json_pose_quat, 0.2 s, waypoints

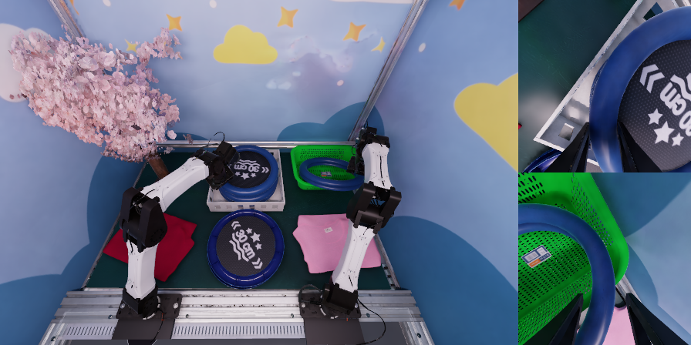R 468 -522 145, 14 -37 -92, -53 -81 25, 60. L 440 99 126, 38 5 -92, 60 -77 20, 38. Camera -53 -55 795, 63 -1 -77, 0 -100 1
{"right": {"position": [0.468, -0.522, 0.145], "rotation": [0.164, 0.945, -0.259, 0.118], "gripper": 0.060}, "left": {"position": [0.440, 0.099, 0.126], "rotation": [0.040, 0.922, 0.335, 0.191], "gripper": 0.038}}

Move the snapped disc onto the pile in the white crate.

{"right": {"position": [0.474, -0.529, 0.127], "rotation": [0.161, 0.946, -0.252, 0.121], "gripper": 0.061}, "left": {"position": [0.438, 0.099, 0.115], "rotation": [0.033, 0.924, 0.334, 0.181], "gripper": 0.018}}
